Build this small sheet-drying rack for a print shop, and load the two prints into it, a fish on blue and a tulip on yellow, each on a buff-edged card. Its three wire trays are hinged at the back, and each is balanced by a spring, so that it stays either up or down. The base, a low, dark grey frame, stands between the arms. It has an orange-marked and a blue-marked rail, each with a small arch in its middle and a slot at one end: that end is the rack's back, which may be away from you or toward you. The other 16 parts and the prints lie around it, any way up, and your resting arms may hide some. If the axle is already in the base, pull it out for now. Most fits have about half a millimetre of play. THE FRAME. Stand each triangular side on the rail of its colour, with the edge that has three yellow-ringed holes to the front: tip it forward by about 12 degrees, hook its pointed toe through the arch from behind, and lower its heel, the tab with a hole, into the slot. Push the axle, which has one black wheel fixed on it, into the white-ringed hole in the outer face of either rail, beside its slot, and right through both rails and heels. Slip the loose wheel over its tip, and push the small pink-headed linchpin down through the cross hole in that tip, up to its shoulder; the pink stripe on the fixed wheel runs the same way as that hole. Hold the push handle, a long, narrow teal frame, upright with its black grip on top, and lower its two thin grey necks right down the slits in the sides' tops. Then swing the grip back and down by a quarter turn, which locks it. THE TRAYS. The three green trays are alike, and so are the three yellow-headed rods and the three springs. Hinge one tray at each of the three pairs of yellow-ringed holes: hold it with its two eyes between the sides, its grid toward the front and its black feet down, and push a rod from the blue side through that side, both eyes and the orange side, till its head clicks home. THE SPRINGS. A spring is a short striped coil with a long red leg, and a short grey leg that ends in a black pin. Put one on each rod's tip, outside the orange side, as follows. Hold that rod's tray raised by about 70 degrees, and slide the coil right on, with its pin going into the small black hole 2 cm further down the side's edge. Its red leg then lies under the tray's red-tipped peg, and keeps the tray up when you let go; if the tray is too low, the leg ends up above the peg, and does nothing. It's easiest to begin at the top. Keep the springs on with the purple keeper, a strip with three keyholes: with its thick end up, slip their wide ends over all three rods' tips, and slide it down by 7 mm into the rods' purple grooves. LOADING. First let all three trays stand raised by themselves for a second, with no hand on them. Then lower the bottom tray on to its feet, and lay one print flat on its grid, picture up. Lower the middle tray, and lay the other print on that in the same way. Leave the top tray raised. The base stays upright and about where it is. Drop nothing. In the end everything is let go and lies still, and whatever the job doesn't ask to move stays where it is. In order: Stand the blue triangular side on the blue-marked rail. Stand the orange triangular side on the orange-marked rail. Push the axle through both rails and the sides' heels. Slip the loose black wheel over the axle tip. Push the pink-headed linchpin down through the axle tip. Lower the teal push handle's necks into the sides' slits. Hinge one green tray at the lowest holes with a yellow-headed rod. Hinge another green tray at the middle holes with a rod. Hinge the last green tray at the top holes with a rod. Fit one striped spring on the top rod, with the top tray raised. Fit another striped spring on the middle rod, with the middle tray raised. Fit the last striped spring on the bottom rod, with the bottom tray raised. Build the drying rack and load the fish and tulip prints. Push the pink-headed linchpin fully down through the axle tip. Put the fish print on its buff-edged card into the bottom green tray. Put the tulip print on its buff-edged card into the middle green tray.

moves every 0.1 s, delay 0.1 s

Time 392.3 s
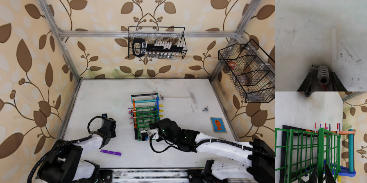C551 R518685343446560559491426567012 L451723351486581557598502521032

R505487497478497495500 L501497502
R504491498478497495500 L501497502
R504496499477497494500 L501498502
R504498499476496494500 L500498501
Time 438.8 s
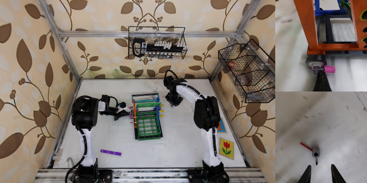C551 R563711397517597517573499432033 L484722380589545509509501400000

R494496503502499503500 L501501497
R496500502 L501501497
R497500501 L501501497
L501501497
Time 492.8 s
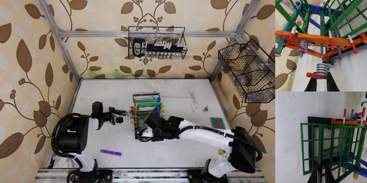C551 R519694338475590535490461592012 L480702371584535541503574433016

R499468514497498501500
R499472516497498500500
R499473518498499500500
R499473521498499501500
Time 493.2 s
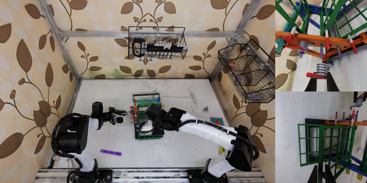C551 R519685342475592530490467594012 L480702371584535541503574433016

R499473522
R500475522498498500500
R500477519497498500500
R500479519496497500500
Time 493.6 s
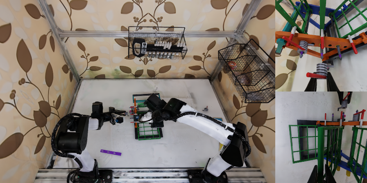C551 R518679349475592530491467594012 L480702371584535541503574433016

R501482517495497499500
R501483518495497499500
R501484518495498500500
R501486516496498500500
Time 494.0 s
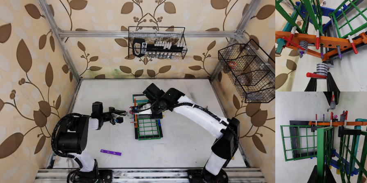C551 R517674356475593527492470595012 L480702371584535541503574433016

R501488515496498501500
R499489513498498501500
R498489513499499502500
R499491508
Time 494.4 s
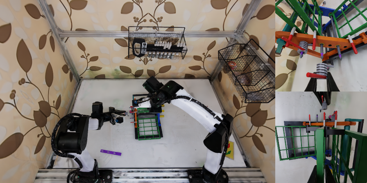C551 R516672362475593526493472596012 L480702371584535541503574433016

R499493504
R500494500
R500494500
R500494500
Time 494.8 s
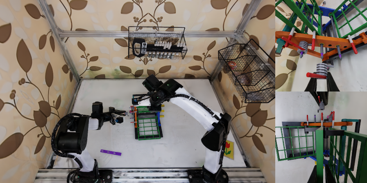C551 R516672363475593526493472596012 L480702371584535541503574433016

R500494500
R500494501
R500496501
hold
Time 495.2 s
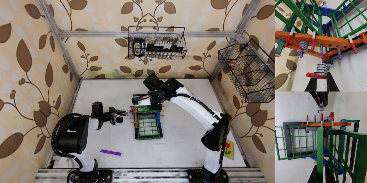C551 R516670363474593525492472596012 L480702371584535541503574433016

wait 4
L501501501499499500490
L501503501497498500490
L503503502496497500490
L504504502495497500490
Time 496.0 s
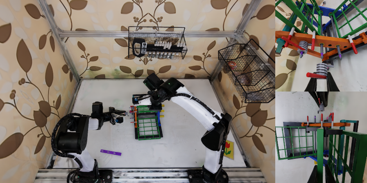C551 R516670363474593525492472596012 L480703371584535542503573432016

L505503502495497500490
L507502502497498500490
L507501501
L506500501499500501490
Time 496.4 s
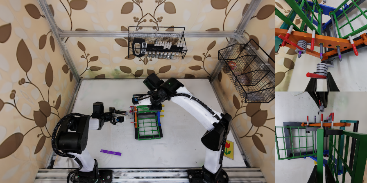C551 R516670363474593525492472596012 L481703371583536542504571430016

L504500501
L503500501
L502501500
L502502499
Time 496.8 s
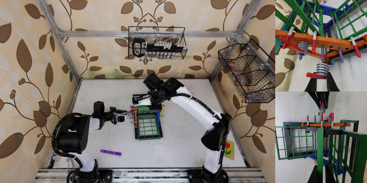C551 R516670363474593525492472596012 L481703372583536542504571430016

L503502499
L502502499
hold
hold
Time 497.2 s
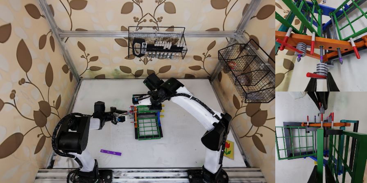C551 R516670363474593525492472596012 L482703372583537541503571430016

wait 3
L501499500
L502499501
L504499501
L504499501
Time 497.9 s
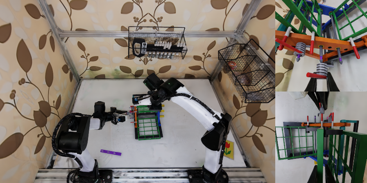C551 R516670363474593525492472596012 L482703372583538541503570429016

L504499501
L504499501
L504498501
L504498501
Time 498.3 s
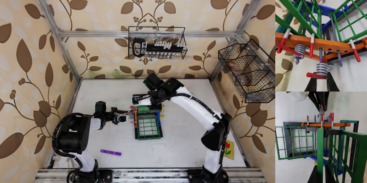C551 R516670363474593525492472596012 L484704372583538541503570428016

L506498502
L508498502
L509499502
L509500502501499499490
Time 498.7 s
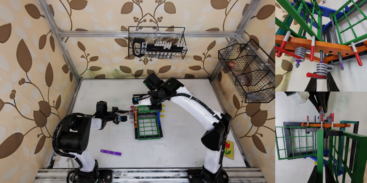C551 R516670363474593525492472596012 L486703372583538541503570429016

L509500502
L509499502
L507500501
L506500501
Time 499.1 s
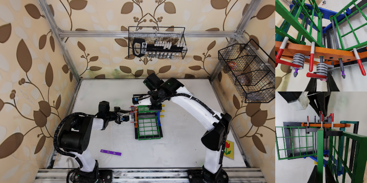C551 R516670363474593525492472596012 L489703372583538541504570428016

L505500501
L504500501
L504500501
L504500501
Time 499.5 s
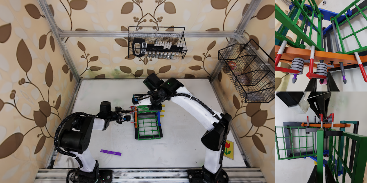C551 R516670363474593525492472596012 L490703372583538541504569428016

L505500500
L505500500
L504500500
L502500500
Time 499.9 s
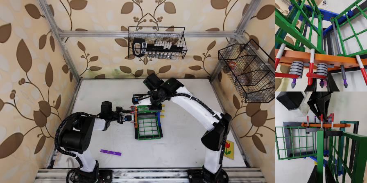C551 R516670363474593525492472596012 L491703372583538542504570428016

hold
hold
L502500500
L503500499
L503500499
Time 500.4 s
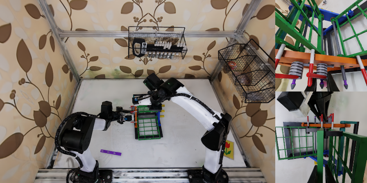C551 R516670363474593525492472596012 L491703372583538542505570428016

L503500499
L503500499
L503500499
L503500499
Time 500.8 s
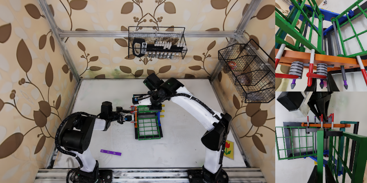C551 R516670363474593525492472596012 L491703372583537542505570428016

L503500499
L503500499
L503500499
R497499501504500501500 L502500499501501500514
R495497503507501502500 L500499500500500499506
R495498500510501502500 L500500499
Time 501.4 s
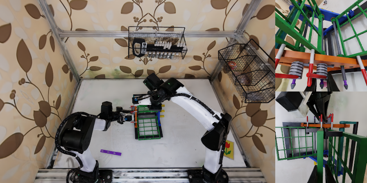C551 R515672364474593526493471595012 L492703372583537542505570429025

R497493496512501503500 L498500500
R498488490512500503500 L497502499
R498486489512499504500 L497502499
R499488489509499503500 L497502499
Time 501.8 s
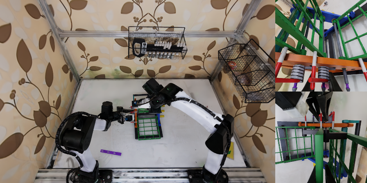C551 R516674362474591534493464593012 L492703373583536542505571430022

R501492489507499502500 L497502498
R500492491504499502500 L497502498
R501492492503499501500 L497502498
R500491494502499502508 L498501499
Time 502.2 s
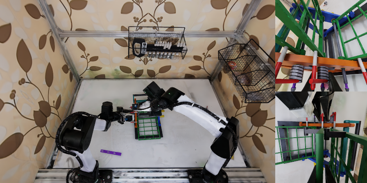C551 R516674360474590535492462592012 L492703372583536542505570429022

R500491494502499501508
R500491494
R500491494
R500491494
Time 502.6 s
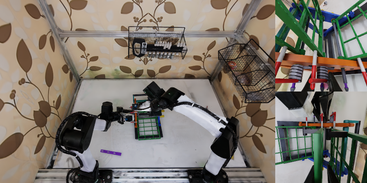C551 R516674360474590536492461592019 L492703372583536542505570429022

R500491494
R501494496
R502498498
R502502499
